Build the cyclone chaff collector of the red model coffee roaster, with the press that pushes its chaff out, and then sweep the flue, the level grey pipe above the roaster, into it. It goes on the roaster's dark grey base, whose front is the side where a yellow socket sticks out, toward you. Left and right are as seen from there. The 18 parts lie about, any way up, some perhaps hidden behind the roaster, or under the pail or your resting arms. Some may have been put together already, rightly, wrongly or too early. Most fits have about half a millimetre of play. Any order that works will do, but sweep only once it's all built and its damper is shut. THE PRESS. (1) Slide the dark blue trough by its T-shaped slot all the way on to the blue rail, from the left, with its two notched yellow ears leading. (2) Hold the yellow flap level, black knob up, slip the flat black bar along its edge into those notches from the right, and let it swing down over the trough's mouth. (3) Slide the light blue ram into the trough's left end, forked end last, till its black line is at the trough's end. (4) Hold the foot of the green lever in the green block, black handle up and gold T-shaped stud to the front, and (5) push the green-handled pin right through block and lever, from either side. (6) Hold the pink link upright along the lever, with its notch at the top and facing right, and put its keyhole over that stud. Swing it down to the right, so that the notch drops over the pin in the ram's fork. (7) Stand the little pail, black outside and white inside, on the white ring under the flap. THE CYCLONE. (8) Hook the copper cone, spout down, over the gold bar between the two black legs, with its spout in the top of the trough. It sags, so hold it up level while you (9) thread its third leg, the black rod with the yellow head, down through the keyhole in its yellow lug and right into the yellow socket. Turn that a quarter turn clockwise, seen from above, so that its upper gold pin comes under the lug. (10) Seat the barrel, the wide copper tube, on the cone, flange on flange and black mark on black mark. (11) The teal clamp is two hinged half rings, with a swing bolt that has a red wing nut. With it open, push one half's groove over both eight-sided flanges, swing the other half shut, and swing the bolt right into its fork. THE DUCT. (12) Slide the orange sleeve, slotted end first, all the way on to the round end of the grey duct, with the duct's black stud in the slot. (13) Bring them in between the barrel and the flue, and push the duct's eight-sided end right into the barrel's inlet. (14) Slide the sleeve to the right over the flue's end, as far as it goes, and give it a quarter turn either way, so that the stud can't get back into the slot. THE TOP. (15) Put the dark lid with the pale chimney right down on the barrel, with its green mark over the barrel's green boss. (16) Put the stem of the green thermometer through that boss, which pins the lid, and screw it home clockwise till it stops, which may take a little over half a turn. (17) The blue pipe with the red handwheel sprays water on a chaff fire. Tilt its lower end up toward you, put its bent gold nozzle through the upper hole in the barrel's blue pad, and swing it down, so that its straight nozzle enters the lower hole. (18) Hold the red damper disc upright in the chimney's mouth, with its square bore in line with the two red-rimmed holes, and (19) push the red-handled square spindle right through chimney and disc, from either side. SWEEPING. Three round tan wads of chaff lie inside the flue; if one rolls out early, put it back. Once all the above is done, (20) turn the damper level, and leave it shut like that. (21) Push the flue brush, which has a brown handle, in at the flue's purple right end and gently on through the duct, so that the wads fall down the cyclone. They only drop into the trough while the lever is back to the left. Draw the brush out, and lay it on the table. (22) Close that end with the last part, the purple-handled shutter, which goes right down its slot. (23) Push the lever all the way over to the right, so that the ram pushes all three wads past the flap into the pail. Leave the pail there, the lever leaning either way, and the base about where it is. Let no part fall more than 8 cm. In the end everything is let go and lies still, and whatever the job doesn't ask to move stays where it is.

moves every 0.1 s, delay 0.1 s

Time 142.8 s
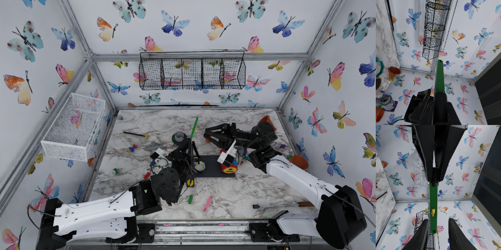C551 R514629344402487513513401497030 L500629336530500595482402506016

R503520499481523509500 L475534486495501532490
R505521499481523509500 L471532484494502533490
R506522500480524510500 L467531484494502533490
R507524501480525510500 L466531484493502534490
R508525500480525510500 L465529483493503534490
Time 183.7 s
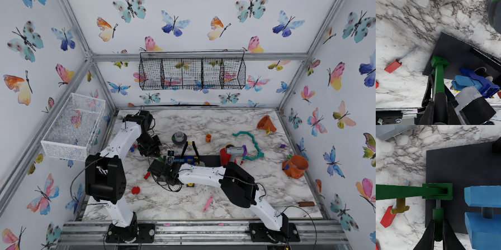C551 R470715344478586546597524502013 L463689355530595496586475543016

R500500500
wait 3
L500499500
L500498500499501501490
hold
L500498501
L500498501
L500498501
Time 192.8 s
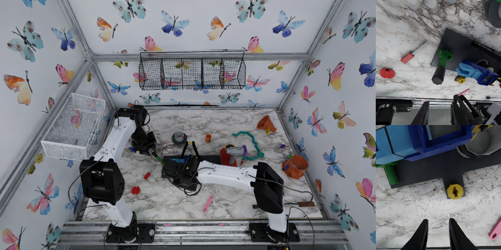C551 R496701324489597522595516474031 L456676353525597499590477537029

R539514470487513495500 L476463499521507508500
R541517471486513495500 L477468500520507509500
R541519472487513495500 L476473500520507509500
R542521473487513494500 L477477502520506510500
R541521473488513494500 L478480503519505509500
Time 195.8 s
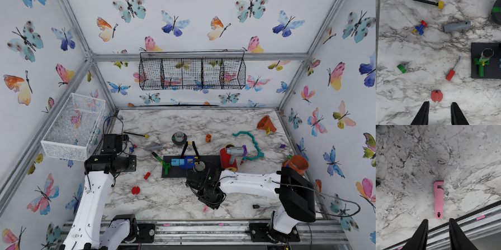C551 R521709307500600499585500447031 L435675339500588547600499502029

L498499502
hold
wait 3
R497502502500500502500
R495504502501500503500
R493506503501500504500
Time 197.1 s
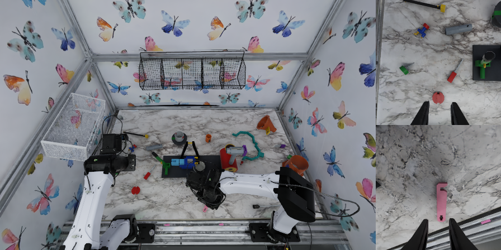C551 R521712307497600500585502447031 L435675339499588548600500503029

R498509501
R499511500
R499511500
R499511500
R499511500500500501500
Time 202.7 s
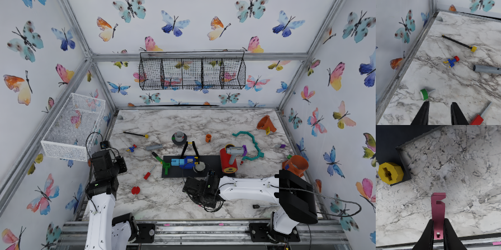C551 R514711312490597521595516471015 L417679346476561575595499531029

R465474527530483511490
R464471527531484511490
R463470527531485511490
R465470526531486510490
R465470526532488509490
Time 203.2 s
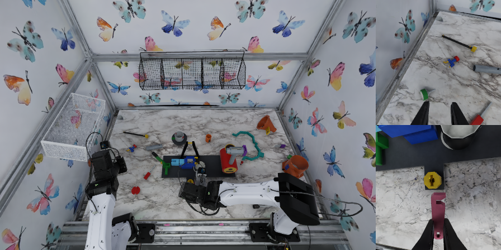C551 R505707317478588543597524500015 L417679346476561575595499531029

R465470525532489508490
R465470525532491507490
R466471525533492506490
R467470525533494506490
R467469525534495505490
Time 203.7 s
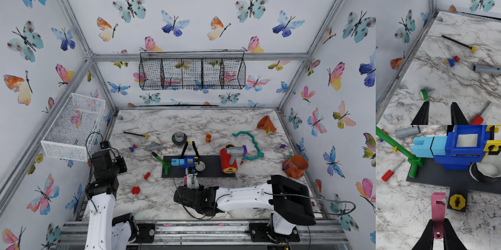C551 R495703323468571563595521523015 L417679346476561575595499531029

R468467524533498505490
R469465523533499504490
R469463523532502504490
R468459523532503505490
R467456523532505505490
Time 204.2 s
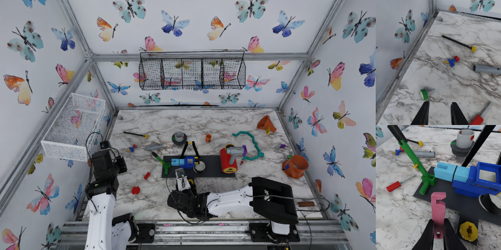C551 R487702330467550580593504536015 L417679346476561575595499531029

R468455522531507505490
R470456522530510503490
R471458521529512502490
R474460522526515499490
R476463522524517497490
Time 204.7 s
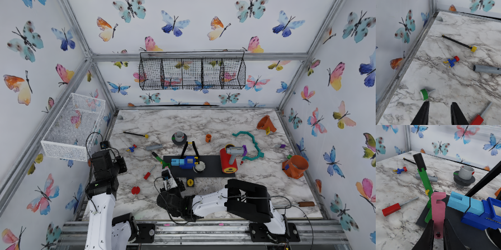C551 R475698338474524593594483531015 L417679346476561575595499531029

R475466522521519495490
R475470522518520492490
R476473520514518492490
R480476518510516493490
R491477513507512497490
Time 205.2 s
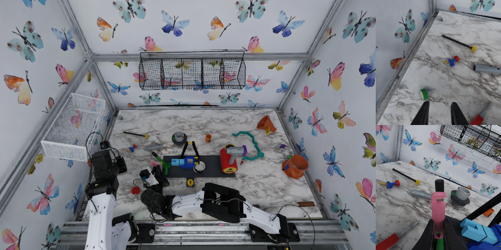C551 R460694344491505599592461510015 L417679346476561575595499531029

R501485510504507501490
R507494508503503504490
R509500508502502507490
R510505508502502507490
R510507507501502507490
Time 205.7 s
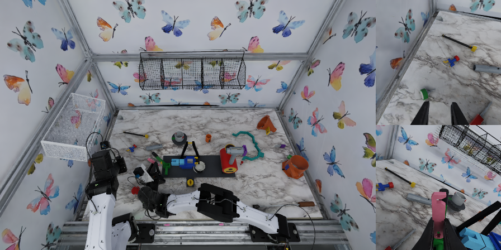C551 R458693347497502600589454504015 L417679346476561575595499531029

R507503505501502507490
R506500504501501508490
R506499504502501508490
R507502505502501508490
R507502505502501508490
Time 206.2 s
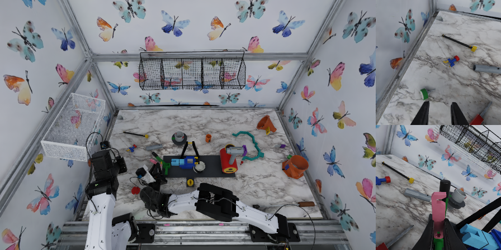C551 R460697348497502600588452503015 L417679346476561575595499531029

R507501505501501508490
R505498504501501508490
R504495504502501509490
R503494503502501509490
R503493503502501509490
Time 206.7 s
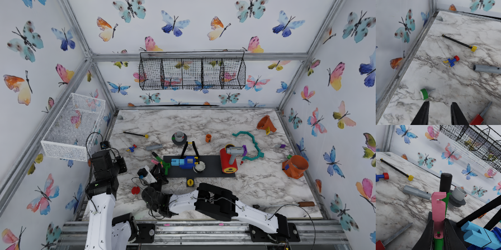C551 R461699349498502600587451503015 L417679346476561575595499531029

R503493503502501509490
R503493503502501509490
R503494503501501508490
R502495502501501506490
R501497501501500505490
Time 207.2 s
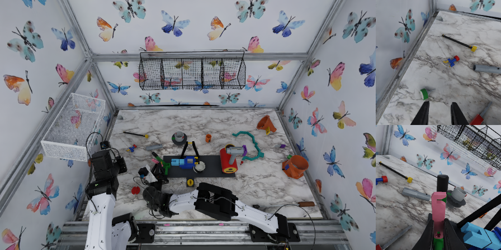C551 R462698349498502600589455502015 L417679346476561575595499531029

R500496500501500504490
hold
hold
hold
hold
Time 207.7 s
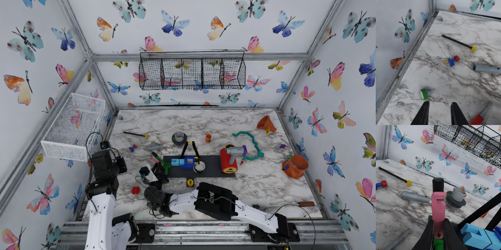C551 R462697350499500600591459502015 L417679346476561575595499531029

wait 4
R501501500499500498490
R501502500498499498490
R501502500498499498490
hold
R499492501
R499489501
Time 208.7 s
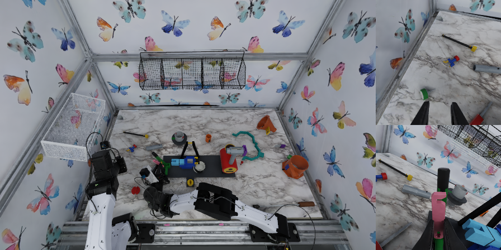C551 R462701349498502600589455503015 L417679346476562575595499531029

R499489501
R499489501
R499488501
R500488501
R500488501
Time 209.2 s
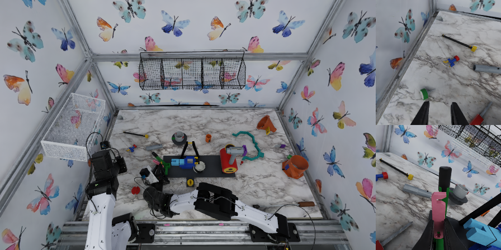C551 R462701349498503600589455503015 L417679346476562575595499531029

R500490500
R500495500
hold
R500503499
R500503499
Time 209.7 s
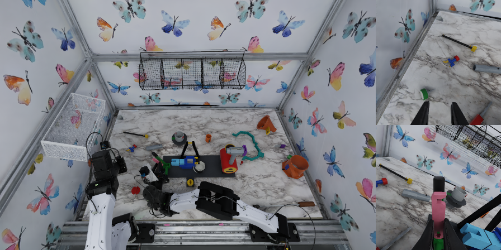C551 R462697350498502600590457503015 L417679346476562575595499531029

R500503499
R500503499
R500503500
R500503500
R500502500
R500502499
R500502499
R500502500
R500502500
R500502500
R500502500
hold
R499501501501500501490
R499502502
R499503503501500499490
R499505503
R499507503
R499507503
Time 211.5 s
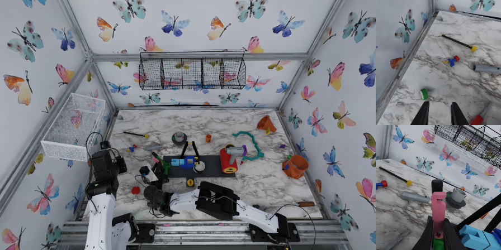C551 R462696350498501600591458503015 L417679346476562575595499531029

R499508503
R499508503
R499508503
R499507502
R498503501
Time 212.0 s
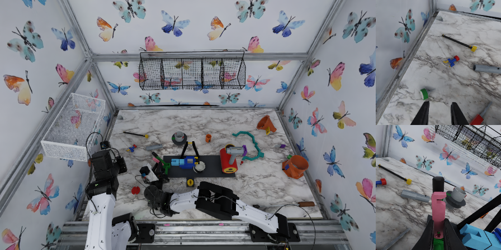C551 R462698350498501600590457503015 L417679346476562575595499531029

R498498501
R499498501
R498498501
R498498501
R498498501
R499498501
R499498501
R499498501
R499498501
R499498501
R499498501
R499498500
R499498500
R499499501
R499498500
R499499499
R499500498
R498499498
R497498497
R497497497499499501490
R497497497
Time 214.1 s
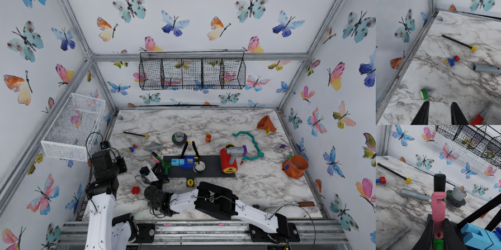C551 R462698350498501600590456502015 L417679346476562575595499531029

R497497497
R497497497
R497497497
R497497498
R497497499
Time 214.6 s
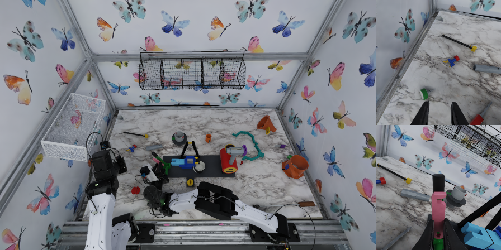C551 R462698350499502600591458502015 L417679346476562575595499531029

R498497500
R498497501
R498498502
R498498502
R498498501
R498498501
R498497501
R498498502
R498498501
R498498501
R498498501
R498499500
R499500498
R498499498499498498490
R497498497499498498490
R497497497
R497497497
R497497497
R497497497
R497497498
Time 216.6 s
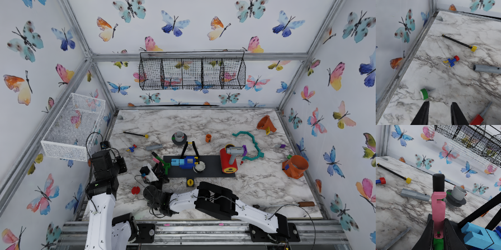C551 R462698350499502600591458502015 L417679346476562575595499531029

R497497499
R497497500
R497497500
R498497501
R498497502
R498497502
R498497502
R498497502
R498498502
R498497502
R498498502
R498498502
R498497502
R498497503
R497497504
R497496505
R497496506
R497496506
R497496507500497499490
R497496508
R497496510
R497496511
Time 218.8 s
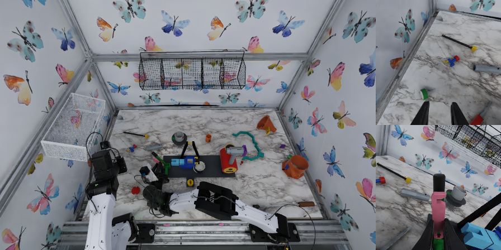C551 R462698350499502600590457502015 L417679346476562575595499531029

R497496512
R497496513
R497496514
R497496514
R497496514
R500500500500500500490
hold
R501500500
R501500499
hold
R501499499500499500490
R500498498500498501490
R500497499
R500497499
R499496499
R499496500
R499496501
R499496502
R500496503
R500496504
R500496504
R500497505
R500497507
R500497508
R500497509
R500497510
R500497511
R499497512
R500497513
R500500500500500500490
hold
R501500500
hold
R500499500500499500490
R500498499501498501490
R499497499
R499497500
R499497500
R499497500
R499497500
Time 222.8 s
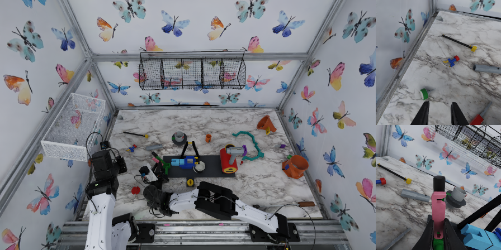C551 R462698350499502600590457502015 L417679346476562575595499531029

R499496500
R500496500
R501496500
R502497501
R503499501
R505502501
R505504501
R504505501
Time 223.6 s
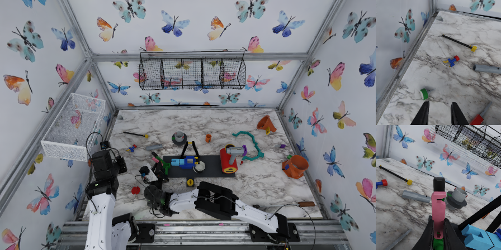C551 R462697350498501600591458503015 L417679346476562575595499531029

R502505501
R501504501
R499503501
R499501501
R498499501
R498498501
R499497501
R500496501
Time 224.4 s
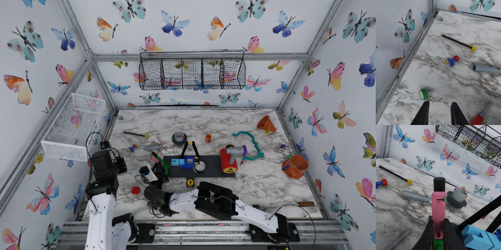C551 R462697350498501600591458503015 L417679346476562575595499531029

R502496501
R502497502
R502498503
R502499503
R502499504
R502500505
R501501506
R501501507
R501501508
R501500510
R501500511
R501500512
R501500513
R501500513
R501501513
R501501513
R501501513
R501500513
R501500513
R501501513
R501501513
R501500513
R501500513
R502500510
R502500507
R502500507
R502500504
R502500501
R502500502
R502500500
R502501498
R502501498
R502500498
R502500498
R502501498
R502501498
R502500498
R502500498
R502501498
R502501498
R502501499
R501500499
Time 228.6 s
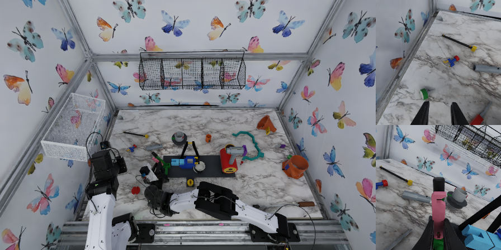C551 R462697350497501600591459503015 L417679346476562575595499531029

hold
hold
hold
hold
hold
hold
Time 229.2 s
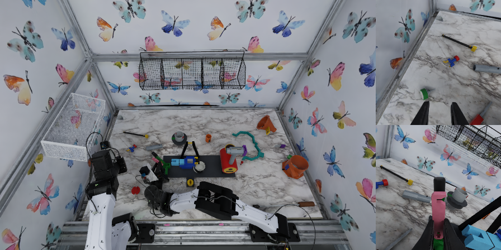C551 R462697350497501600591458504015 L417679346476562575595499531029

hold
hold
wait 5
R501499500501501501490
R501498501502500502490
R501499502502500501490
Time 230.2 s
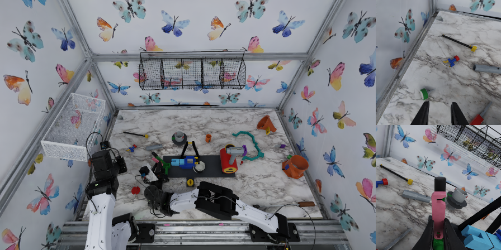C551 R462697350497501600590457504015 L417679346476562575595499531029

R501501502
R501503502
R501503502
R501503502
R501503502501500503490
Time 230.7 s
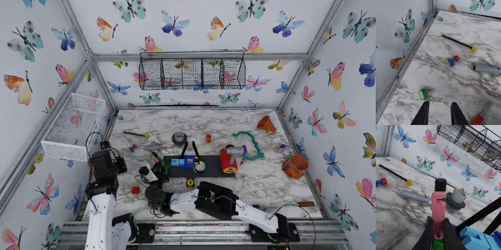C551 R462697350497501600589455503015 L417679346476562575595499531029

R500503502
R500503502
R500503502
R500503502
R500503502
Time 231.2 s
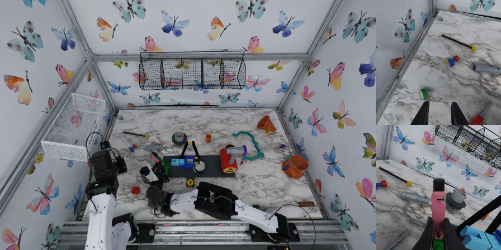C551 R462697350497499600591458503015 L417679346476562575595499531029

R499503502
R499503502
R499502501
R498501499
R498501497
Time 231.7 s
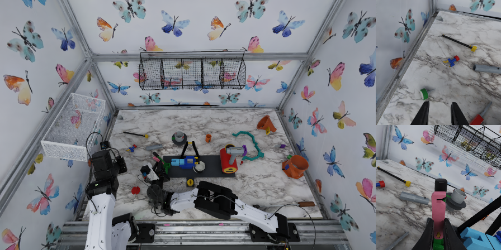C551 R463697352497499600591458502015 L417679346476562575595499531029

R498501497
R498501497
R499501497
R499501498
hold
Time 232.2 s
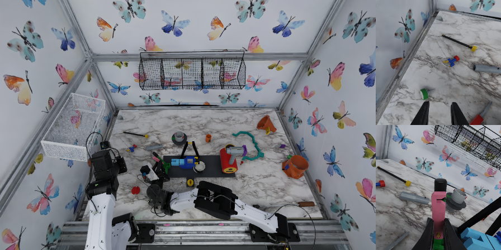C551 R462697352497499600591458502015 L417679346476562575595499531029

R500500500499500501490
R500500500499499504490
R500500501499500503490
R501500503
R501500504
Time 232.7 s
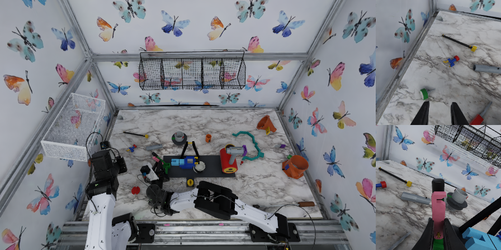C551 R462697352497500600591460503015 L417679346476562575595499531029

R500500504
R500499504
R500500505
R500499505
R500499506
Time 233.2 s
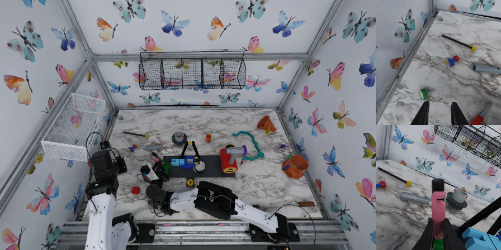C551 R462697352497500600591459502015 L417679346476562575595499531029

R500499506
R500499505
R500499505
R500499505
R500499505
R500500504
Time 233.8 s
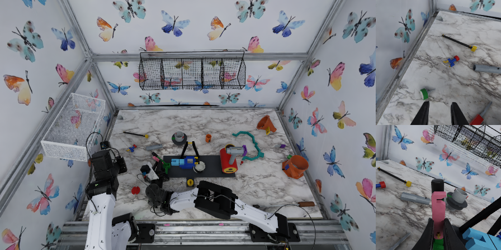C551 R462697352497500600592460502015 L417679346476562575595499531029

R500500500500500500490
R500500500
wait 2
R501500501499500508490
R503500501499500516490
R504499501499500523490
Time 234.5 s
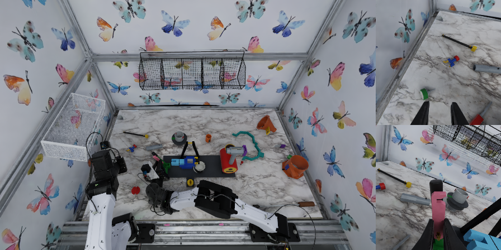C551 R462697353498500600593464502015 L417679346476562575595499531029

R505498501500499526490
R505498501500499527490
R506499501500498528490
R506499501500498529490
R506499501500498529490
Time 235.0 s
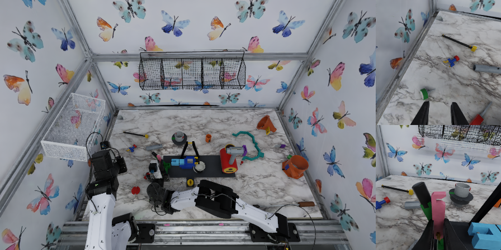C551 R464697353499500600600493501015 L417679346476562575595499531029

R505499501500498529490
R505500500500498529490
R506500500500498529490
R505500500500498528490
R505500500500498528490
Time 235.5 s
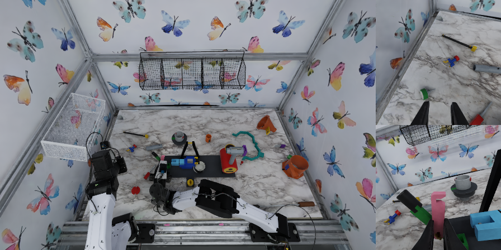C551 R466697353499499600596528501015 L417679346476562575595499531029

R505501500500498528490
R505501500500498528490
R504501500500498527490
R504502500500498526490
R504502500500498526490
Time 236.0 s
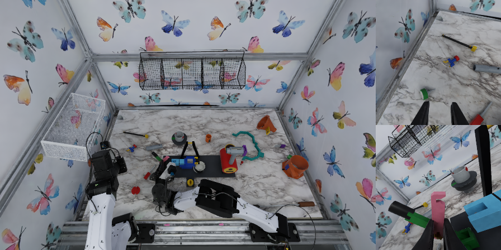C551 R468698353499499600579561501015 L417679346476562575595499531029

R504503500500498527490
R503503500500498527490
R503503500500499524490
R502504500500499522490
R501502500500499515490
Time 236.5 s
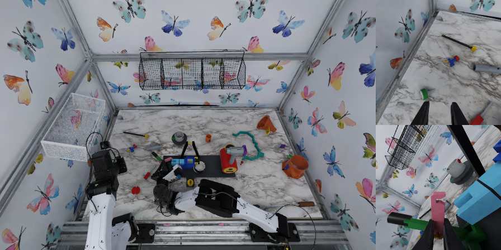C551 R469699353500499600559581501015 L417679346476562575595499531029

R501502500500499510490
R500501500500498505490
R500501500500498503490
hold
hold
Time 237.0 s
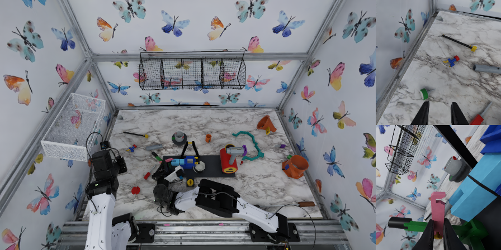C551 R470700353500499600550587501015 L417679346476562575595499531029

hold
hold
hold
hold
hold
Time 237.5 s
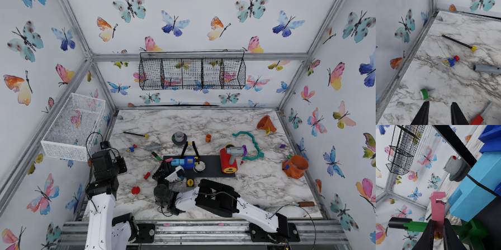C551 R470700353499499600548588501015 L417679346476562575595499531029

hold
R500501500500500503490
R501502500499500508490
R501502500499500513490
R501502500499500516490
R501502499500500517490
R501502499500500517490
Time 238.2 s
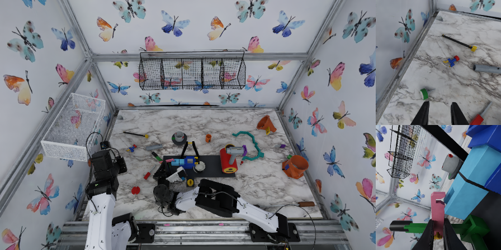C551 R470701353499499600537593501015 L417679346476562575595499531029

R501502499500500518490
R501503499500500519490
R501503499500500520490
R501503500500501520490
R500504500500501521490
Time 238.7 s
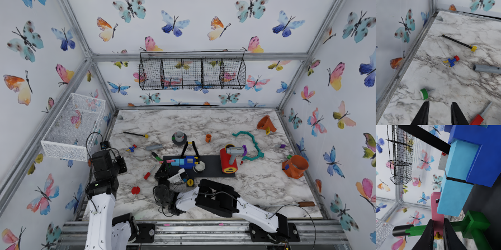C551 R470701353499500600520598501015 L417679346476562575595499531029

R500505500500500522490
R500504500500500518490
R499503500500500514490
R499502500500500510490
R499502500501500507490
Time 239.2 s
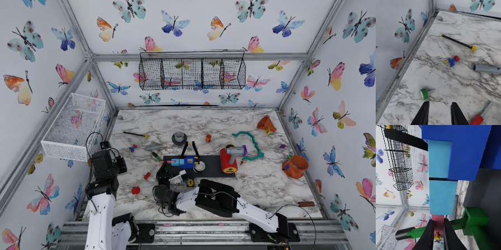C551 R471702353499500600505600500015 L417679346476562575595499531029

R499501500501500505490
R499501500501500505490
R499501500501500504514
R499501500501500503509
R499500500500501502506
